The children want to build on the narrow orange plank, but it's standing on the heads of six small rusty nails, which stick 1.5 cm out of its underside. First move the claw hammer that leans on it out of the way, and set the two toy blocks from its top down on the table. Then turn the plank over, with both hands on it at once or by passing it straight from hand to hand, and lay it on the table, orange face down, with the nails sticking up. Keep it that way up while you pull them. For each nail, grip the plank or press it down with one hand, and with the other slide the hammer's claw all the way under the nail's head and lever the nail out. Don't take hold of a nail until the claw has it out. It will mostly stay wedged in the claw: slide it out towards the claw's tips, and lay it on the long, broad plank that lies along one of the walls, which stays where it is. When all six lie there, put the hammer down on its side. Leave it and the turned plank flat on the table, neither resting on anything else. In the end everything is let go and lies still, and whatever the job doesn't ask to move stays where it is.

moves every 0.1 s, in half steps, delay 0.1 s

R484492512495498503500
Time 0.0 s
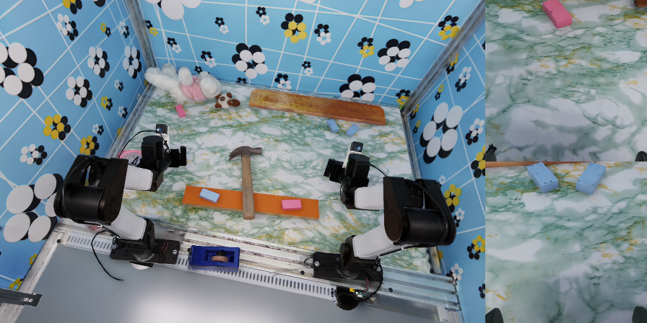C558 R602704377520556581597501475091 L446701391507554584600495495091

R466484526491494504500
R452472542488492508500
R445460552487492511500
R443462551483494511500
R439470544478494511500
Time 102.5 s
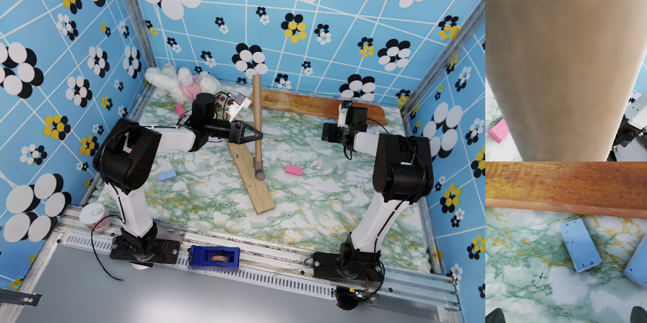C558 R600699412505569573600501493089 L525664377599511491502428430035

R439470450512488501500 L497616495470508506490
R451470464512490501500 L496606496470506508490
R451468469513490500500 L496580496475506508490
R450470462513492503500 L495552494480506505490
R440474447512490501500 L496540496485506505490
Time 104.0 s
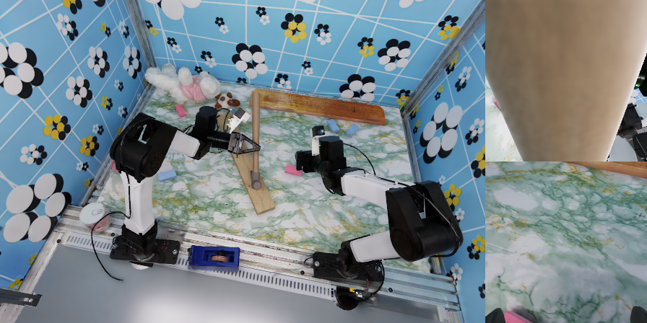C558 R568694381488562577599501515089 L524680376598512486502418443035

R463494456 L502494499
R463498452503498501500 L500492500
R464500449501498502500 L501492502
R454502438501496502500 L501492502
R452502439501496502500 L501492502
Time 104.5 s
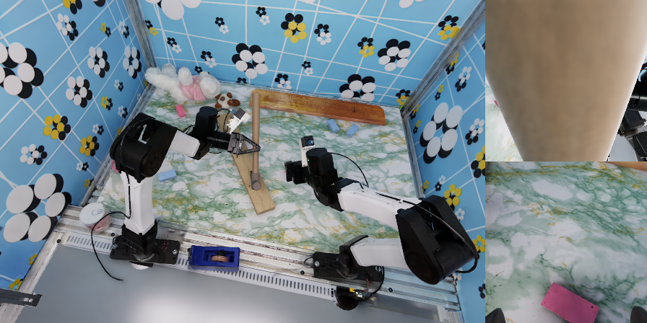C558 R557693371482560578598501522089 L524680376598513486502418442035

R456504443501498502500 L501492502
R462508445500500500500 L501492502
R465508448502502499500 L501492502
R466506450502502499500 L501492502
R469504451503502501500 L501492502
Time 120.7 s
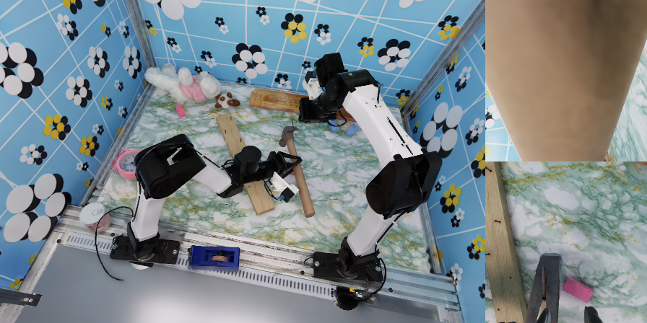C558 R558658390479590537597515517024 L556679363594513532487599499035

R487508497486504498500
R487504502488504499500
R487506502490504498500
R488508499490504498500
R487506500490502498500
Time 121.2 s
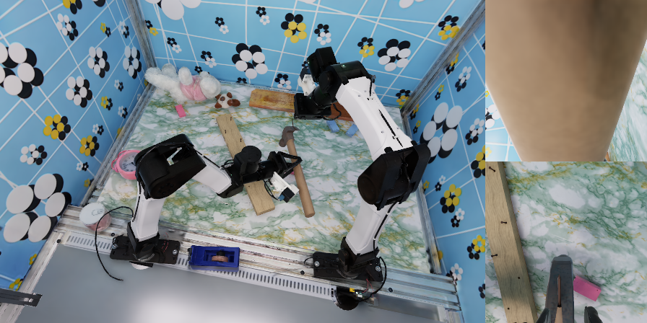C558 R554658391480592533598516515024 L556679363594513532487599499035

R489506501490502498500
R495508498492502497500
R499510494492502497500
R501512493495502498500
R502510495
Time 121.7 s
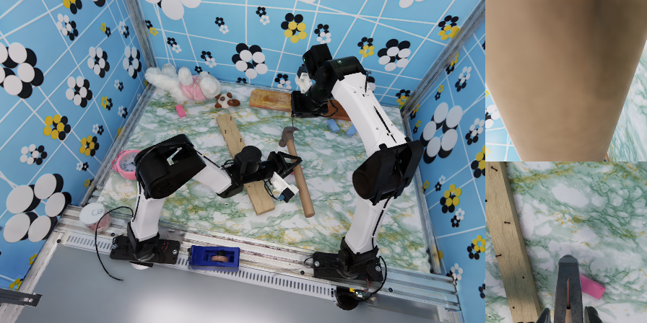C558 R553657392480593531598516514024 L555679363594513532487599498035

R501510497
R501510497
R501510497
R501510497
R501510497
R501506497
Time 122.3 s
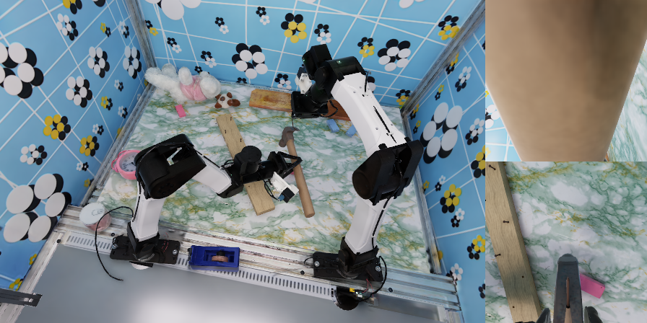C558 R553658391481593530598516513024 L555680363594513532487599498035

hold
hold
hold
R495522507
R491544513499500498500
R487552520
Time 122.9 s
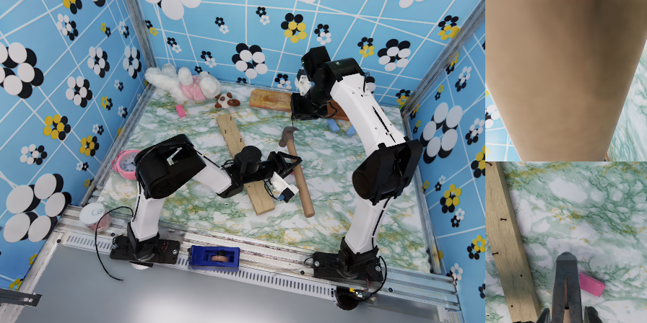C558 R553660391481594528598516513024 L555680363594513532487599498035

R486544527
R489530528507502501500
R491520527508502503500
R495510521507502501475
R495504516505500502475
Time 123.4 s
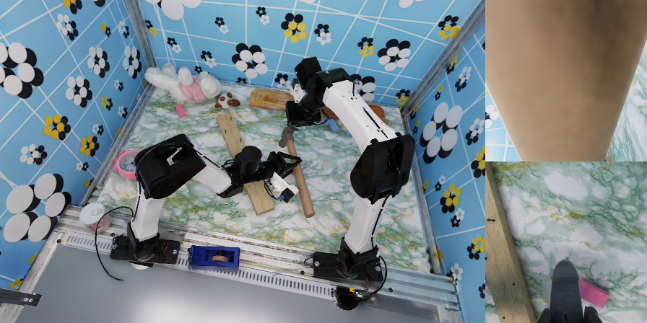C558 R551669393483595527598515512017 L555680363594514532486599498035

R496502511504500500491
R498500510
R498500510
R498498510 L501496502
R499492507514502502499 L501496502
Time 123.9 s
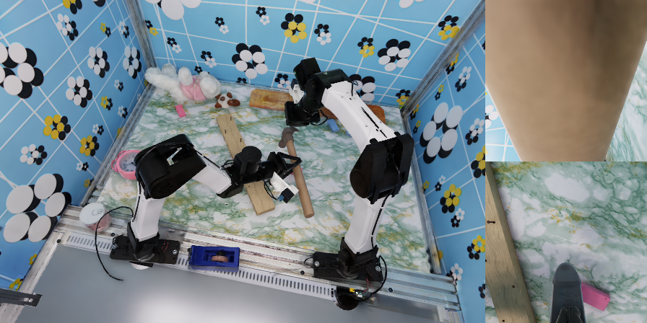C558 R551670393483595528598515512001 L555680363594514532486599498035

R502488504524504504499 L501496502
R504478500534504505499 L502492499
R505460497541506506499 L504482503506500495490
R505452497544506507499 L504478504508498494490
R504452498544506507499 L504480507505498493490
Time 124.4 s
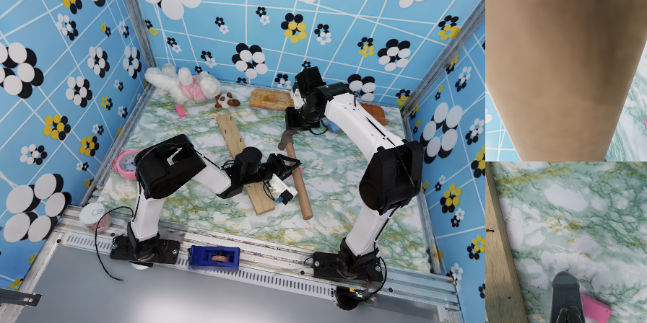C558 R551671392482590540598514512001 L555682362594517530484599497035

R501452497542506508499 L503482505504498494490
R500452496542506508499 L501486506
R502448486532504506499 L501488506
R506444477523502506499 L501492506
R507442470515502504499 L501492506
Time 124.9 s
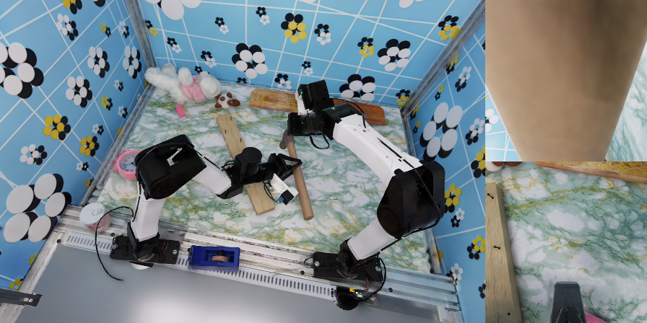C558 R552667390481579558598514513001 L556680361594514530486599499035

R509444464511502504499 L500496504
R508454471508502503499
R507470479
R508482485
R507488488
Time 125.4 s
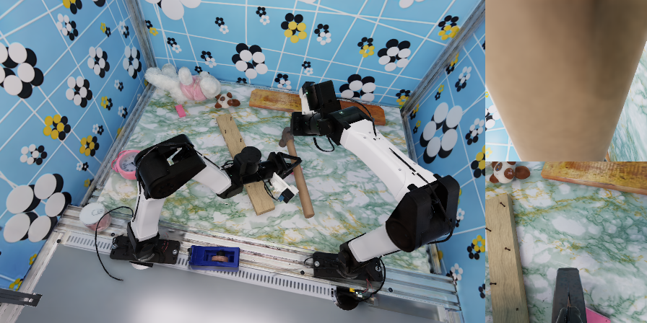C558 R552661387480576563598515513001 L555679363594513532487599499035

R505486488 L504502498
R505486488 L501504497
R505484491 L501504497
R504486494 L501506497
R501494497 L501506497
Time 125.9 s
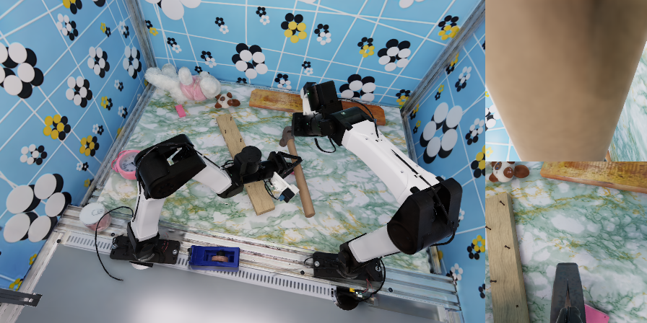C558 R553660385481575563598515512001 L556679363594512532487599499035

L501506497
L501506497
L501506497
L501506497
R522500522499502498499 L499506498
R544500543501504497499 L499506498
R559498560503506496499 L499506498
R545498554 L499506498
R539496556504502498499 L499506498
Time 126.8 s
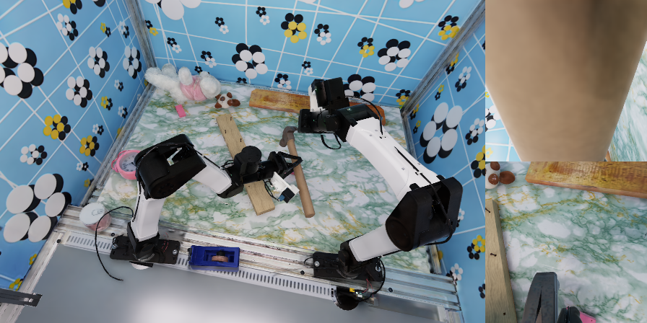C558 R560660389485576563599513507001 L556679363594512532487599499035

R540496563505500497499 L500504500
R554496578507502496499 L500504500
R546496566507502496499 L500504500
R544504565508500498499
R543508568508500498499
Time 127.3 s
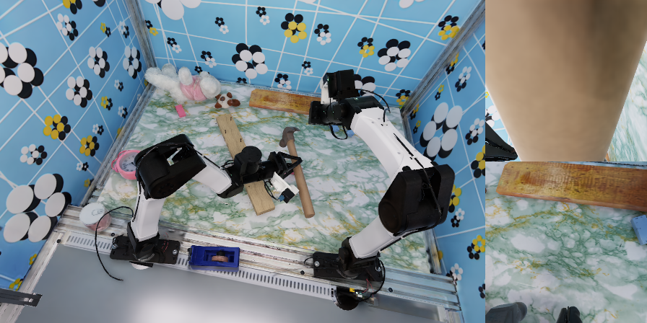C558 R570662398491577563599510502001 L556679363594513532487599499035

R555514580510502497499
R544510570508500498499
R543512568510500497499 L493496504490498498490
R544512570510500497499 L486492507480498496490
R552518579512502496499 L482486509472498494490
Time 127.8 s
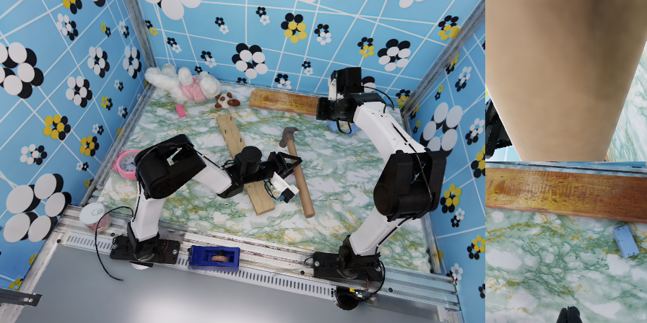C558 R579667406495577563600509498001 L556679363594513531487599498035

R545516569510500497499 L480482510477498494490
R545520569510500497499 L478472509475496490490
R546518571510500497499 L476460505476498487490
R555522580512502496499 L473452504472498485490
R549518567510502497499 L474454502478500487490
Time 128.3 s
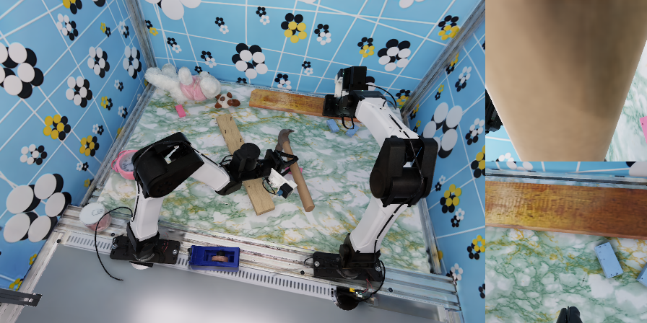C558 R589673417499576565600506493001 L553681365593517531489597480035

R549522567510502497499 L474460502476498487490
R551520571510502497499 L470468499472498489490
R560524580512502496499 L469474500469500491490
R550522565510502497499 L471478496474500493490
R551526562507502496499 L472476498473500491490
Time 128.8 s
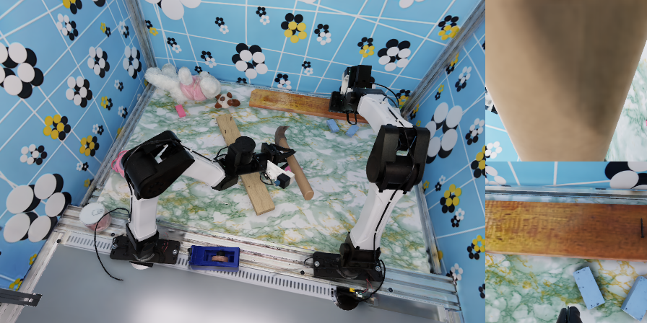C558 R600680428504575566599504489001 L550676367594516531496593465035

R553526565507502496499 L472474498472498489490
R561528579509502496499 L470474497468500489490
R555528562507502496499 L471474496476500492490
R555532557507502496499 L470472497473500491490
R556534559507502496499 L470474497473498491490
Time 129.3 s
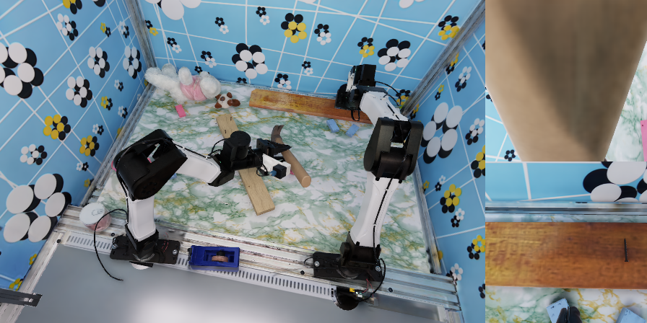C558 R609686437508574566599503484001 L547674369594516530501586450035

R563534574509504496499 L468474498468500489490
R553530558507502496499 L473478495474500493490
R549546549504502496499 L471478496471500492490
R544558543504502496499 L471478495469500491490
R547566550504502496499 L469474495466500490490
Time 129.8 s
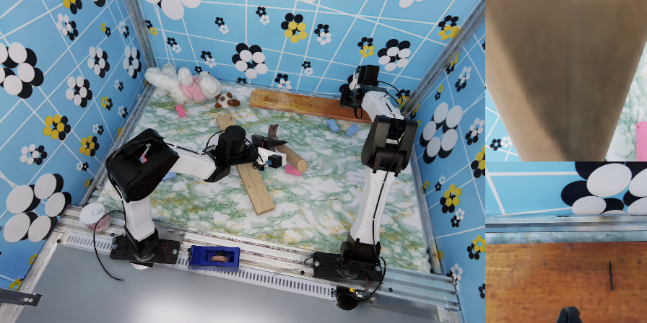C558 R617692446512573568598502481001 L544671371594517529506577436035

R539574539 L464470500461498488490
R532572529 L459468503455498486490
R522556518505500497499 L456468502450498485490
R517544516507498496499 L456468502445498485490
R515536513505498497499 L460468500444500485490
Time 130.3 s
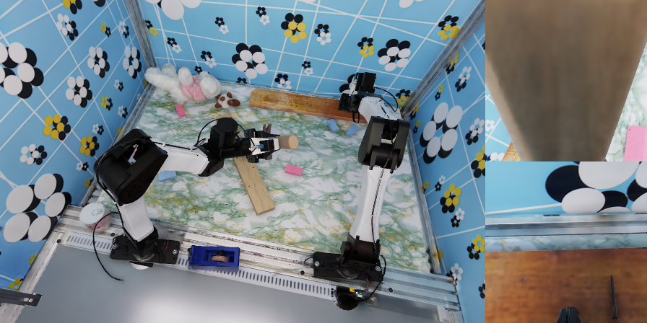C558 R621702451513572568598501480001 L538667375594517529514558420035

R513534509 L461468497444500485490
R512532507501498497517 L462468496443500484490
R513532505499500498517 L463464498445500483490
R513502503499500498513 L464464500447500484490
R512470501 L467466501449502483490
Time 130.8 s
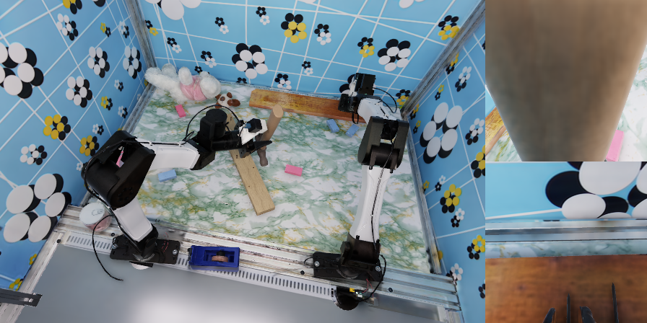C558 R622704452513571569598501480017 L531664378594518527522527406035

R509448500 L476468496460502486490
R492446484502496499500 L476472496459502485490
R472460461500494500500 L474474497458502483490
R454466438500490500500 L470478502455502482490
R441446440506488499500 L466484503453500481490
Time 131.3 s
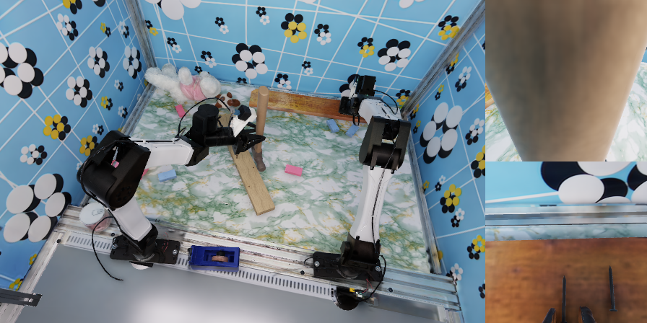C558 R622705449513574566598500480017 L526664380595518526526500403035

R454428471514490497500 L476484496464502486490
R447424479518488496500 L479490495466504486490
R442432473516488496500 L480496492464504486490
R445448460513488498500 L479498493467504487490
R441448458511488499540 L476506496465502488490
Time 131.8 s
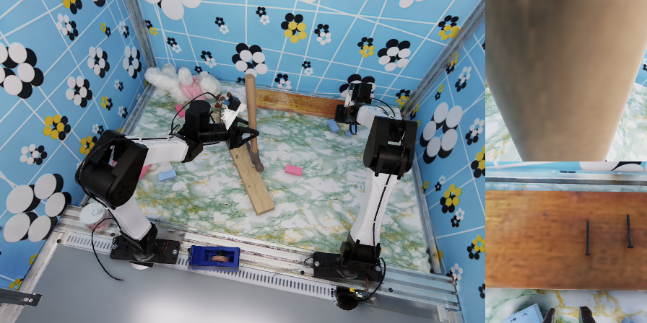C558 R614704436510576565599500484017 L521663382596516525528475407035

R441444458513488498540 L478512495465502488490
R438444451513486498540 L478518495463502489490
R433446446513486498533 L478526495460504491490
R433448446513486498524 L478534495458504492490
R433450446511486499508 L476540496456502493490
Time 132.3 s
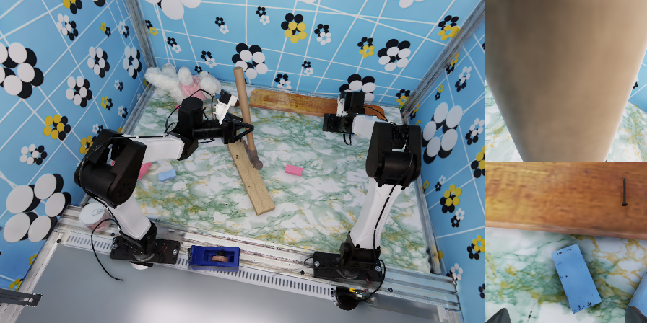C558 R602702422505576564600500492085 L516661385596512524527455415035

R451454464512490501500 L482536491464502495490
R451456464512490501500 L482536491464504495490
R447460457510490502500 L482534491463504494490
R438464442507490501500 L478536495461502493490
R448462459509492500500 L481536494466502495490
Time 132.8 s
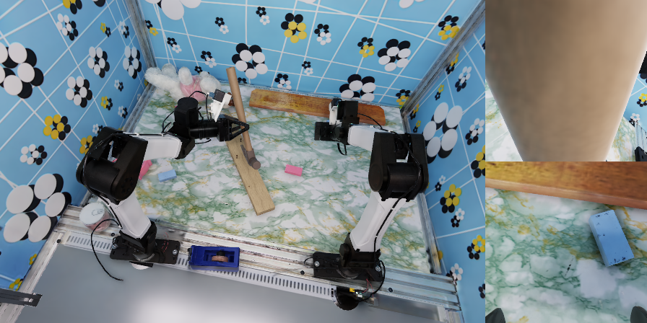C558 R591700411501576565600500500089 L513663387597511523525439425035

R451460460509492500500 L480542492464502495490
R451464455508494503500 L482546491462504496490
R443468439505492502500 L479552493459504494490
R453470454506494504500 L480550492464502495490
R453470454506496504500 L485564487472502498490
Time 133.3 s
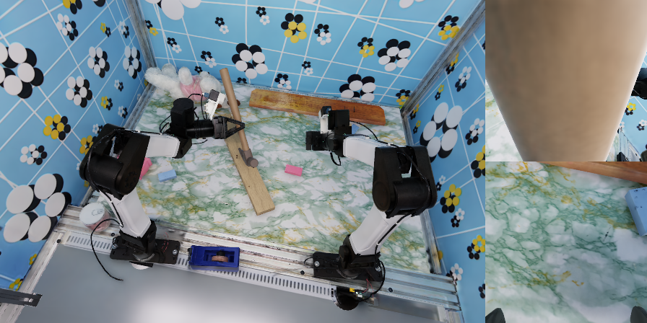C558 R581698400496576565600499507089 L510666389597510523523427436035

R452474448505496502500 L490576485478504500490
R443476435504494503500 L494588483482506500490
R455474451505496502500 L494578483483504502490
R460476451504496503500 L492556484487504502490
R458482443501496502500 L494528483491504500490
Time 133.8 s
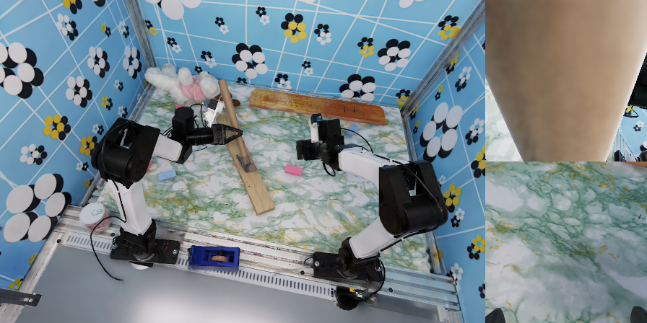C558 R571695390492574566599499513089 L509677389597511522522421443035

R447486430499494503500 L495516485496504500490
R443486426499494503500 L495520485494504501490
R447488426498496501500 L494524483490504503490
R460492437 L494526483488504504490
R461494435496498502500 L495526485488502504490
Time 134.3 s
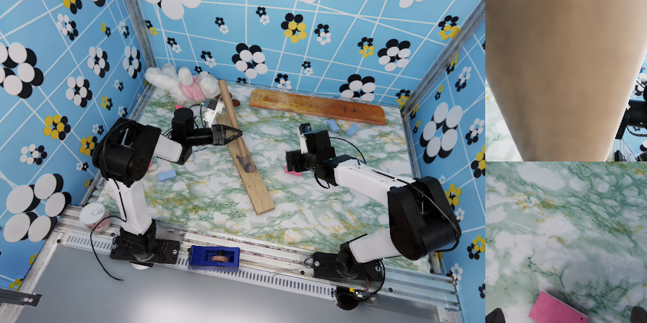C558 R559694377486574566598500521089 L509676389597510522521422442035

R460496433496500502500 L496522488490502503490
R470498444 L498516492492502502490
R469500442498500501500 L498512496494500501490
R467502438498500501500 L499508498
R477500449 L500506500
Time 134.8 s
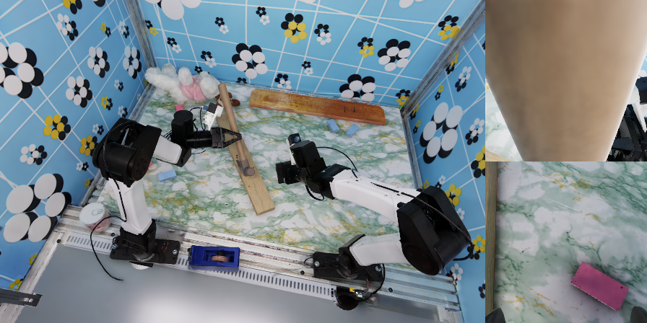C558 R550694367483575564597500526089 L508678387597511520521420444035

R472498447498500501500
R472498447498502501500
R464502435499500498500
R460504428497498499500
R464504433497500499500
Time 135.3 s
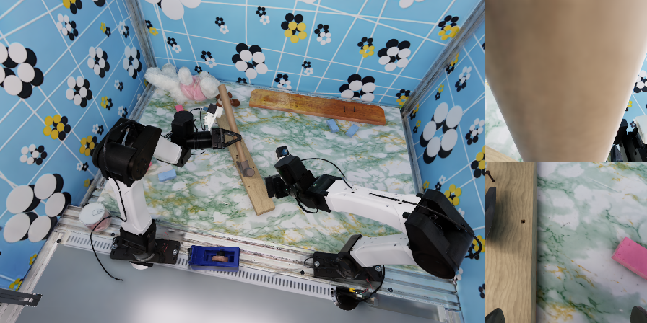C558 R540695355478576562595501532089 L508679387597512520521419445035

R467502434498502501500
R467504434500502500500
R465506435500502500500
R480530454
R494546474499508498500
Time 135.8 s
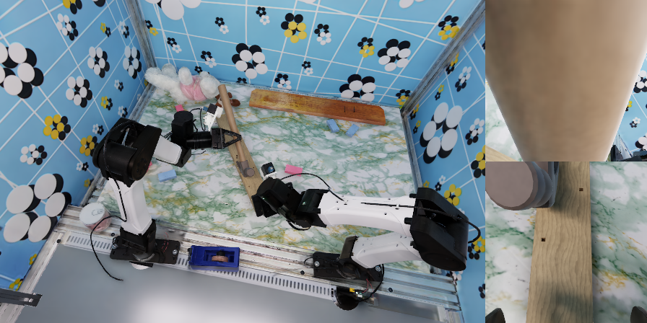C558 R529697341473576559592502539089 L508679387597512520521419445035

R504550489501508497500
R503534496503508501500
R494520501504504504500
R494516505505504506500
R497518504504504504500
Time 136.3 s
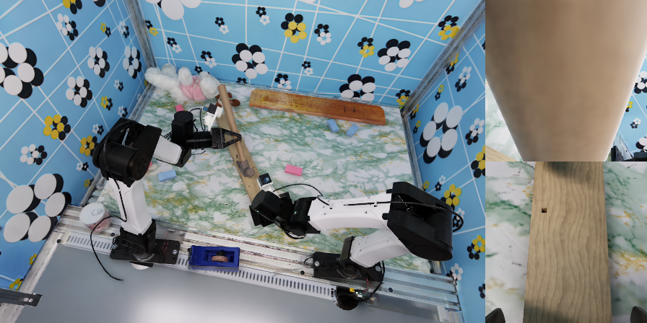C558 R529706338477578558593500537089 L508679387597512521522419445035

R499518503504504503500
R499512503504504503500
R499512503504504503500
R501512502
R501514502
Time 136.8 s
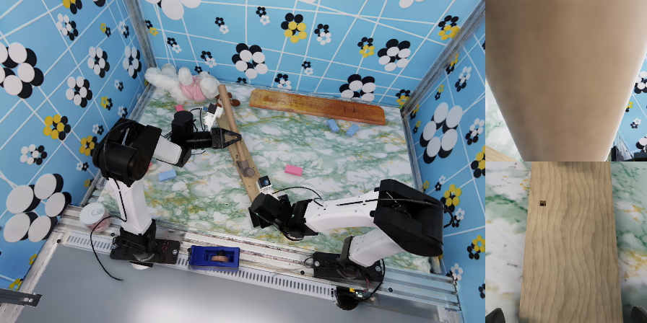C558 R529710338476578558593501537089 L508679387597512521522419445035

R501508502
hold
hold
R504498500
R506498499
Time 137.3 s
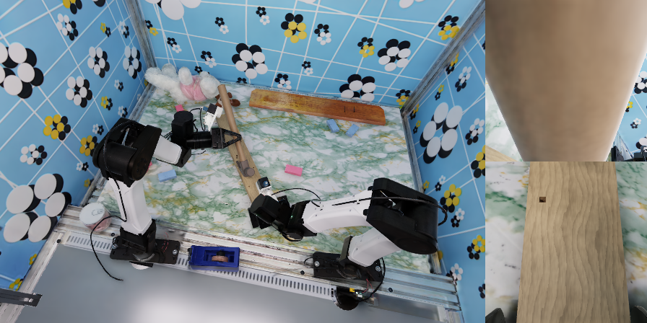C558 R528712339476577559593501537089 L508679387597512521522419446035

R506498499
hold
hold
hold
hold
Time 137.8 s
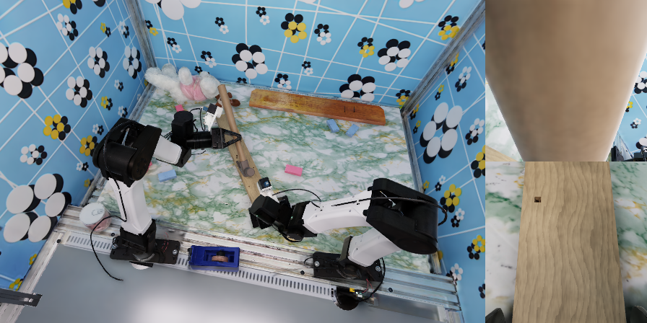C558 R529712339477577560594501535089 L508679387597512521522419446035

R500498500500498500463 L498506505
R500498500500498500463 L497514508501502502490
R500498500500498500480 L497512508
R500498500500500500488 L495506513
R500498500500500500488 L495496516506502499490
